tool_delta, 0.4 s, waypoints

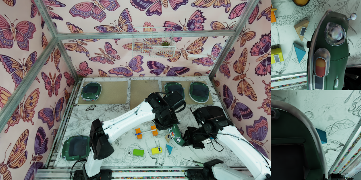R 246 759 255, -45 89 -4, 7 0 -100, 19. L 158 668 309, 35 93 4, 93 -36 13, 0. Camera 883, -1 77 63, 100 2 0

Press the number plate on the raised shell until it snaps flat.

R500500500500500500481 L502502515500500500500
